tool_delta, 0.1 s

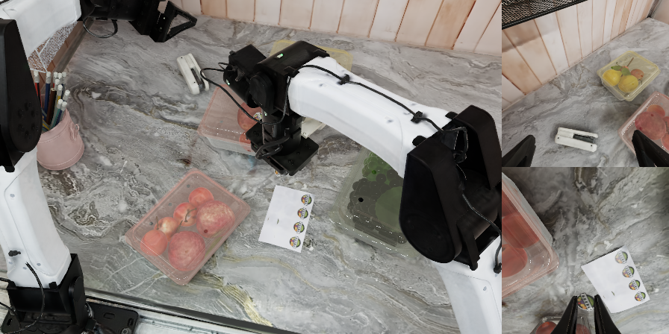R 57 640 415, 6 99 9, 70 2 -71, 18. L -133 510 669, 69 51 51, 60 -1 -80, 92. Camera 720, 0 84 54, 100 -1 0

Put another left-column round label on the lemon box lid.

R536491438512508485498 L500500500500500500501
